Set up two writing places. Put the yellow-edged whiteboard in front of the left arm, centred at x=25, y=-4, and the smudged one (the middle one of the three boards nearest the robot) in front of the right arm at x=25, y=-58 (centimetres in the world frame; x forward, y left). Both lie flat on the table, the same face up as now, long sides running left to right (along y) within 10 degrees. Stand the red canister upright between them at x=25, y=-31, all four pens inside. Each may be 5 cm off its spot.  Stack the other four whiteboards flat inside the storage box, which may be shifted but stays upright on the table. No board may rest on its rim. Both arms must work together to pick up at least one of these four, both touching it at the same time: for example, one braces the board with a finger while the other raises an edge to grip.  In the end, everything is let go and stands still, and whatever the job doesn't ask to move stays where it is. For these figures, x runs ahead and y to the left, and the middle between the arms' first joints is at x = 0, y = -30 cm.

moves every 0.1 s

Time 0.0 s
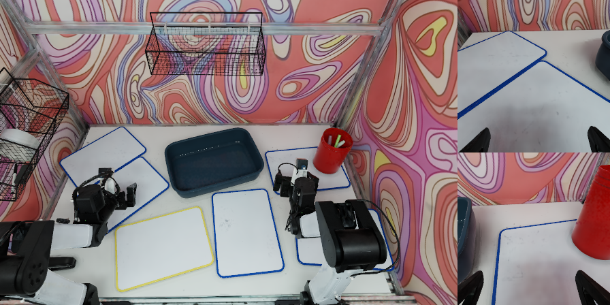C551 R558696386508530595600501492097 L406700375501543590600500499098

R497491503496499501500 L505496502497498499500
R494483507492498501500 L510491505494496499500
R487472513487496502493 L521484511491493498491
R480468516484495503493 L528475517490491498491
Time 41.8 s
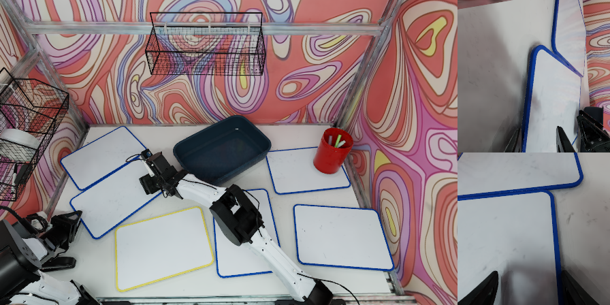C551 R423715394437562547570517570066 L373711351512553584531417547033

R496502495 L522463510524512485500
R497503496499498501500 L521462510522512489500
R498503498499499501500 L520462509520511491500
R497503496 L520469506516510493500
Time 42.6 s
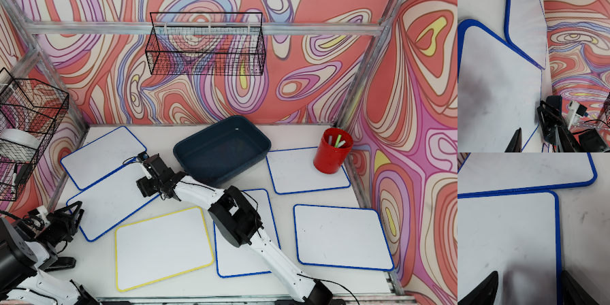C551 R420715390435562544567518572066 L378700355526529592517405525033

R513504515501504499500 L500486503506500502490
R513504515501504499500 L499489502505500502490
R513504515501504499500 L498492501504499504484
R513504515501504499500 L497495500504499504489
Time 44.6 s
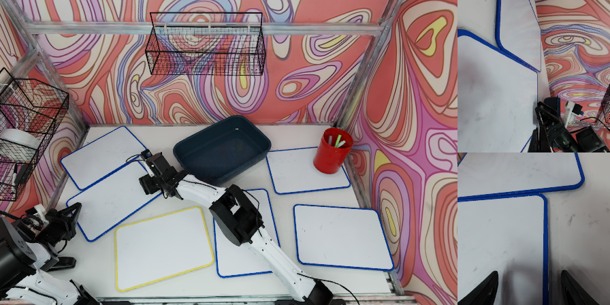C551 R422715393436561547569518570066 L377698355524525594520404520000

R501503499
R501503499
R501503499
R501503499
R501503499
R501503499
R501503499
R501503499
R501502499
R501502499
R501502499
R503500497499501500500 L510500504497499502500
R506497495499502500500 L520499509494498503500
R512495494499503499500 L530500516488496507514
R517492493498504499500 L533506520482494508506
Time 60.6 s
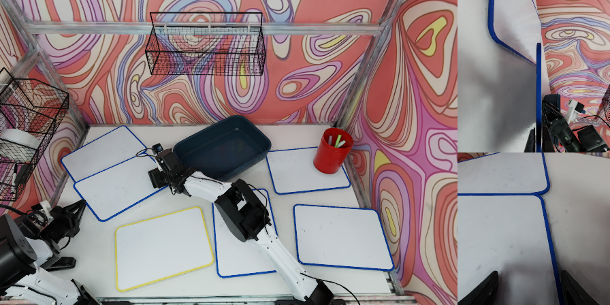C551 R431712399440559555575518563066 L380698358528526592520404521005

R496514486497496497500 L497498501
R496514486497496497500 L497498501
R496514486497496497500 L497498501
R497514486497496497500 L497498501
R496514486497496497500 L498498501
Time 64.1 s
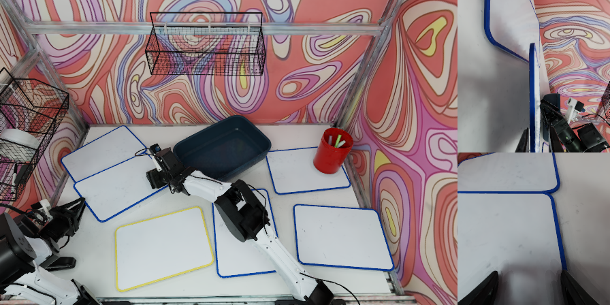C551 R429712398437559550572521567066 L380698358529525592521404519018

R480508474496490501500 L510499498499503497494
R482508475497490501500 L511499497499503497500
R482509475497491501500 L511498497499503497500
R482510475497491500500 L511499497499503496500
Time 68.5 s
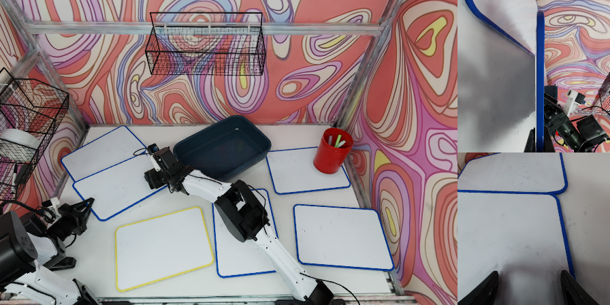C551 R427711396436561547570522568066 L387698359536524590518403519006

R497473503 L493495504502498503496
R501461506499502501500 L492495504502498503496
R505447509501504502500 L492495504502498503496
R507433513502506503500 L492495504502498503496
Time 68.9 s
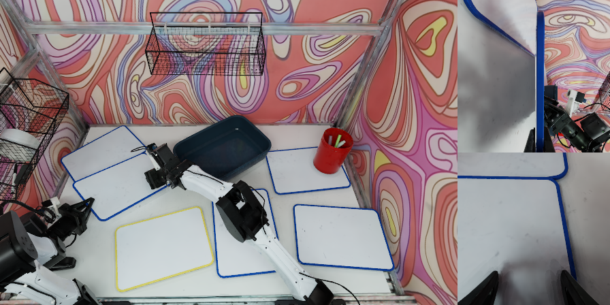C551 R430711394442571540572521566066 L387698359537524590518403518006

R503433517505506506500 L493495504502498503496
R508426516507507508500 L493496503502498502496
R516426512507509508500 L493496503502498502496
R514429513508508509500 L494498502
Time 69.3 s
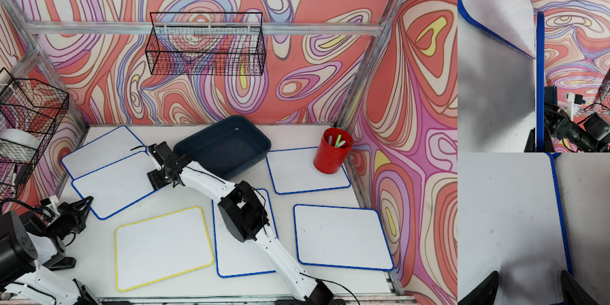C551 R435711390450579536575520563066 L386697360536523591521404516006

R504418520512507514500 L496500501
R495416525515506516500 L498500501
R492421526515505517500 L499502500
R492424525514505516500 L499503500
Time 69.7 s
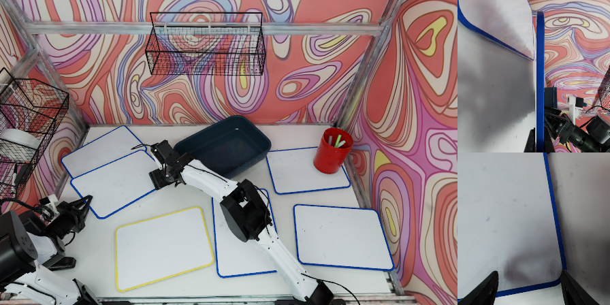C551 R437709389451580536576519562066 L386696360535522591521403515006

R491424525515505517500 L499503499
R491426524515504516500 L500502499
R489432521514503515500
R500439512510503511500
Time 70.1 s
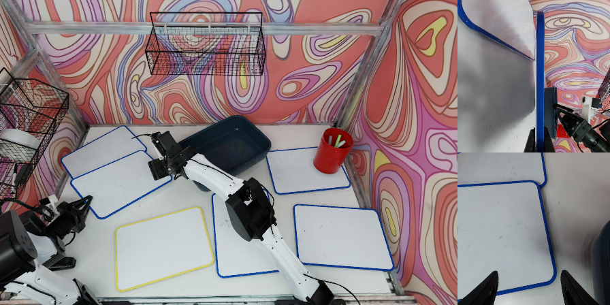C551 R437695394446572544577521560066 L385697361535522591521403516006

R503459506506503507500
R517473496502504502500
R527486491499505498500
R535492486496506496500 L500500500
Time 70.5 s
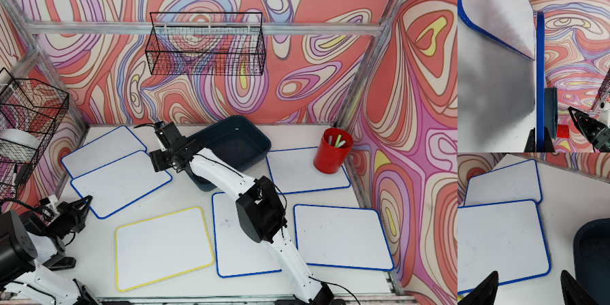C551 R443683393446569548579522557066 L385697361535523591521403516006

R527494490497505497500
R529494488497505496500 L500498496501500499496
R532497486497505496500 L500495493502500498496
R538500481495505494500 L500492489503500497496
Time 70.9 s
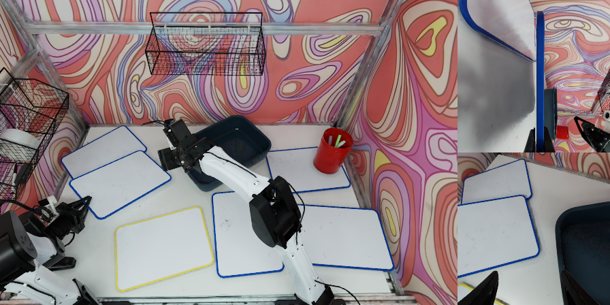C551 R451678390450570550582521553066 L385697360534523591520403516006

R531501486496504496500 L502491490503501497496
R531499486497505496500 L507481487507503495496
R533502484496505496500 L510471484511504493496
R538504480495505494500 L511465479513504491496
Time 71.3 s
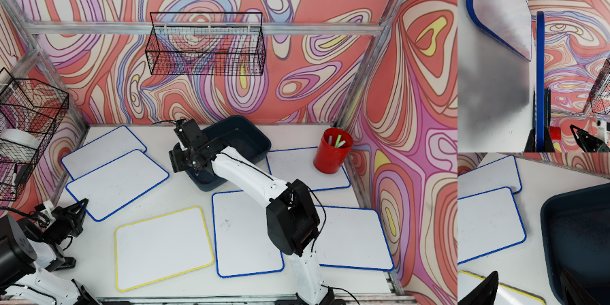C551 R463673384455573551586520547066 L384694356533517593512402514006

R531504485496504495500 L510467483512504494496
R532503485496504496495 L517463495512505496496
R534506483496505495495 L523461505511506497496
R539508479494505494500 L528459510510505496496
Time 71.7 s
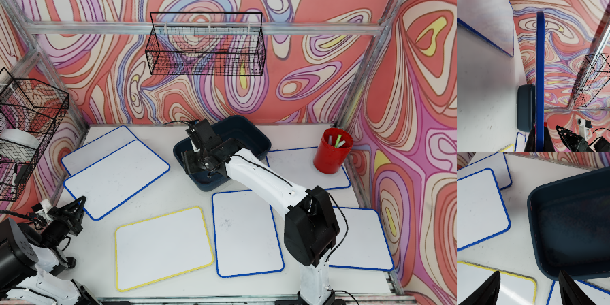C551 R473670380459575551588519543062 L387686354536507593506400505006

R531507483495504495500 L522467509508503497496
R531506483496504495500 L520471513506500498496
R534509481495504495500 L521476518504498498496
R540511478494505494500 L524475524503497498496
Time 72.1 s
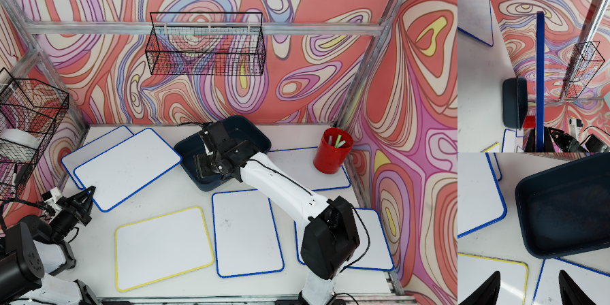C551 R485667373464578552591518537062 L399676358544499590504400497006

R532510483495504495500 L517480521502497498496
R532509483495504495500 L513482523501495499496
R533511481494504494500 L515483525500495499496
R539513477493505493500 L521480529501495500496
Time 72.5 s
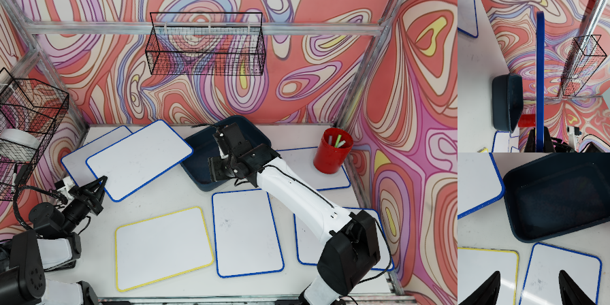C551 R496665368468579552593517532062 L407672365546499589503400497006

R532512481494504494500 L517482523501496500496
R532512481494504494495 L516484523501495501496
R534513480494504494495 L518484523501494501496
R540515477493504494500 L524479527502495502496
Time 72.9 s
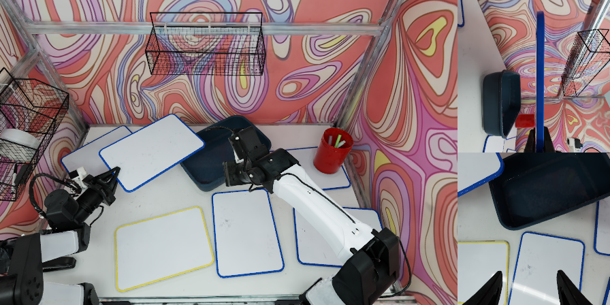C551 R507664362473581552595515526058 L417669371548500588502400499006

R532514481494503494500 L520480521503496502496
R531513481494503494500 L520481520502496503496
R532514480493502494500 L522483521501495503496
R539517477492503493500 L527482524501495503496
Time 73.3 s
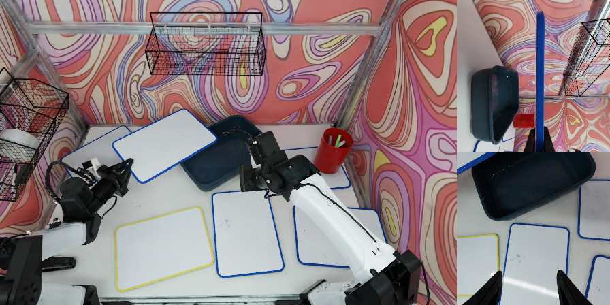C551 R518663357478583552597514519058 L427665376549502587504400500006

R532515481493501493500 L523483520503496502496
R530515480493500493500 L523488520501496502496
R531517479492500493500 L525493521499496503496
R537518476491502493500 L531492523499496503496
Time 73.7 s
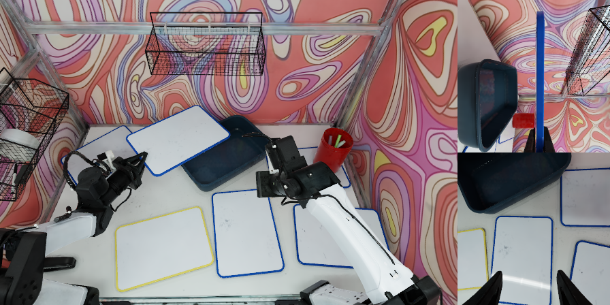C551 R530662351484584551599511513058 L437664381550505586505400503006

R529516479492500494500 L526490518500497503496
R528516479491500495500 L526494517500497503496
R530519479490500494500 L527498518499497504496
R535521477490501494500 L532500521498497504496
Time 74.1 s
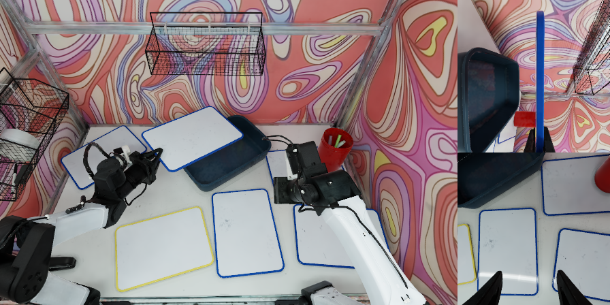C551 R542663346491586550600508505058 L448665385552511585508401507006

R526519480491499495500 L527498516499497503496
R523520482491498496500 L525502515500498503496
R520521485491498496500 L521505516500497503496
R519523486490498496500 L521507517500497503496
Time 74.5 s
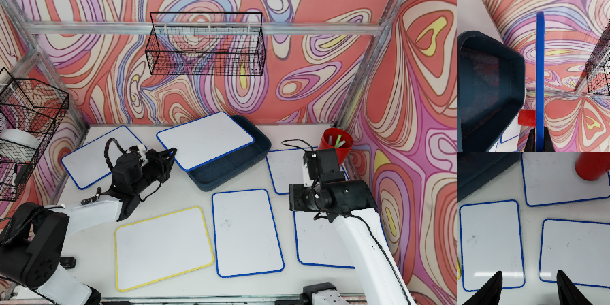C551 R552664341497588548600504499058 L458670389553517583512402513006

R515521487491498497500 L519504515501498503496
R511519490492497498500 L516499512503498502496
R506518492493496499500 L512496512504498501496
R501516495493495499500 L508495511505498500496
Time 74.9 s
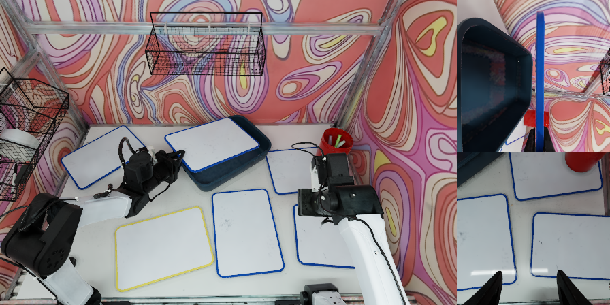C551 R557666338500589546600501497058 L463675391553522582515403517006

R498515497493495500500 L506494511505498500496
R497514497494496500500 L505492510506498500496
R497514498494496500500 L506489510507499499496
R497515498494497500500 L507488510507499499496
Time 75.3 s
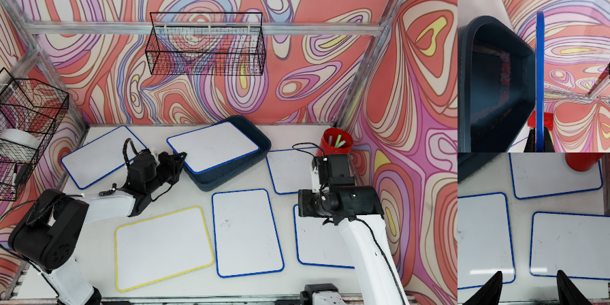C551 R557667338500589545600501497058 L464679392552525582516403520006

R498515498494497500500 L508488510507499499496
R498514498494497500500 L507484509508499498496
R498511499495497500500 L505482507509499498496
R498509499496497501500 L504480507509499498496
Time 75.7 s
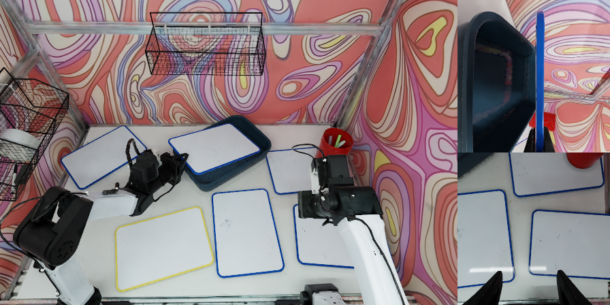C551 R557668337501590544600500498058 L465680392552526581517403520006

R498509499496497501500 L503479507509499498496
R497509500496498501500 L503481507508499498496
R497508500496498500500 L503481507508499498496
R498506500497498500500 L503483506507499499496
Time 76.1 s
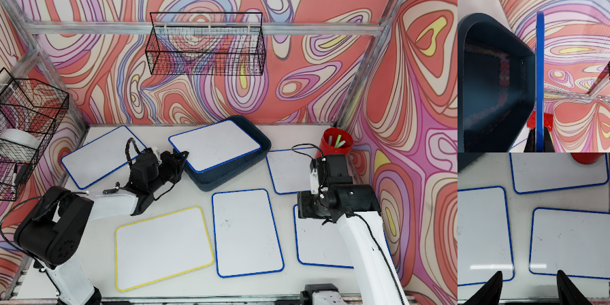C551 R557670337500591541600501499058 L465678393552522582515403517006

R498502499 L502487504506499499496
L501492502503499500496
L500498501
hold
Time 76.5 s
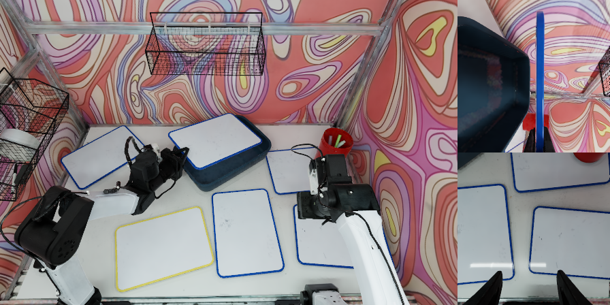C551 R557670337499592540600501500058 L466675394552518584515402512006

L499502500
L500502499
L500502499
L500502499
L500502499
L500502499
L500502499
L500502499
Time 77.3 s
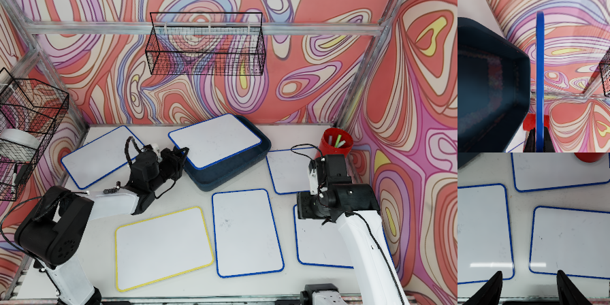C551 R557670337499592540600501500058 L466675394552519584515402513006

hold
hold
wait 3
L502506502499500501496
L505513504498500503496
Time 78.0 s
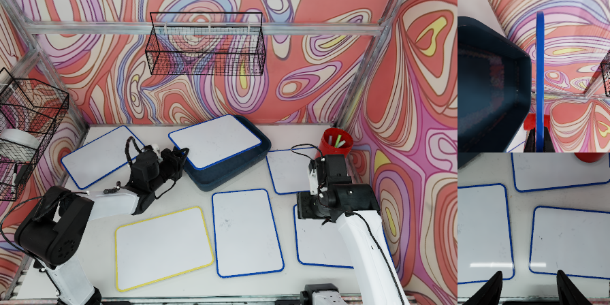C551 R557670337499592540600501500058 L466676394552519583515402513006

L510525508496500505496
L513536512494500508496
L513541512493500508496
L511540510494500508496
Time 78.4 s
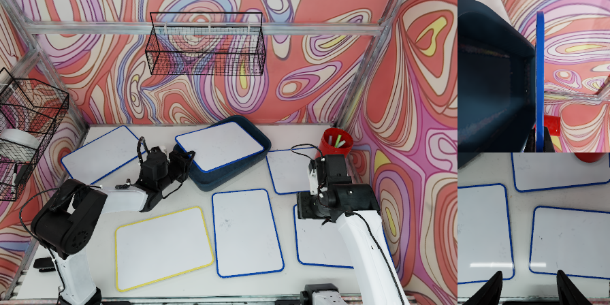C551 R557670337499592540600501500058 L470685397551527582521404518006

L509533509495500507496
L508525509496499506496
L506516507498499505507
L503511505498499504500
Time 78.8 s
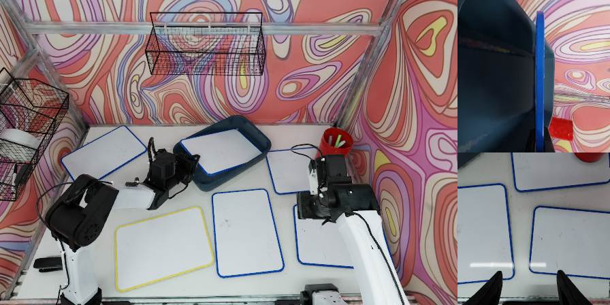C551 R557670337499592540600501500058 L473691399550532581526406521006

L499512502497499505514
L497515501495499507510
L496519499491499511518
L495524497487500516511
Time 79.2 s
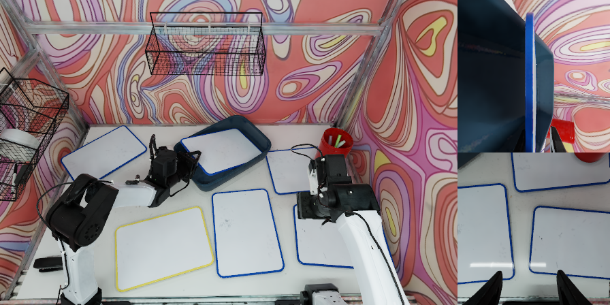C551 R557670337499592540600501500058 L474690401548534581529407522024

L495525495483500520515
L494524493481500522509
L493523490480500524512
L491524487479500525508
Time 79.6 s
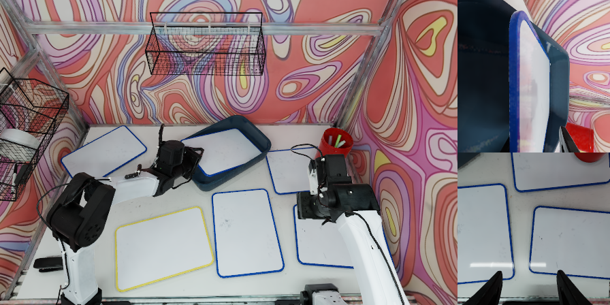C551 R557670337499592540600501500058 L475691403541550576544416532041

L488525485478500525507
L485528483477500526500
L483534482476499527506
L481540480474499528500
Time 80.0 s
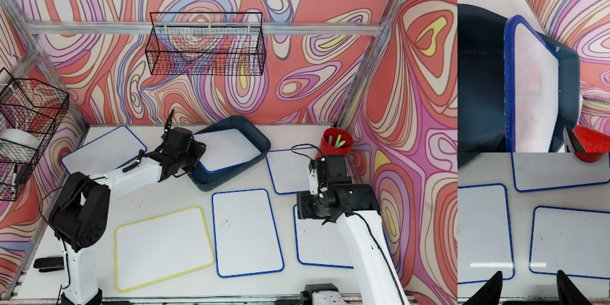C551 R557670337499592540600501500058 L476687403532564570556428540049

L481547479473499530500
L479549477472499530500
L480547477473499530500
L480544476473500529500
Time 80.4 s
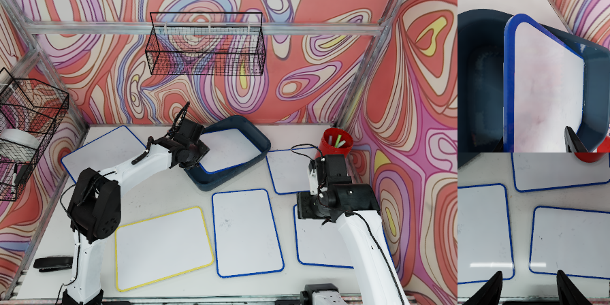C551 R557670337499592540600501500058 L475691404517579559569448550051

L480533475476500525500
L479524473479500521500
L479509471483499517500
L479497472486499514500
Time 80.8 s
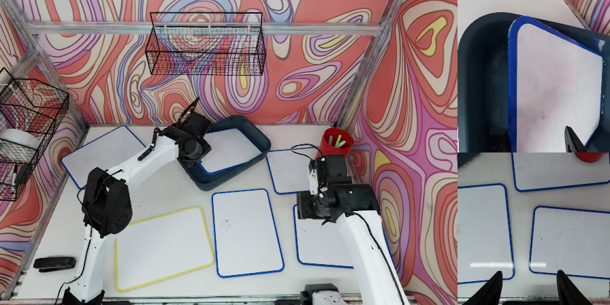C551 R557670337499592540600501500058 L475690402508585551574461554051

L481496475488499511500
L483498476488499510500
L484506478489499509500
L485512480489499509500
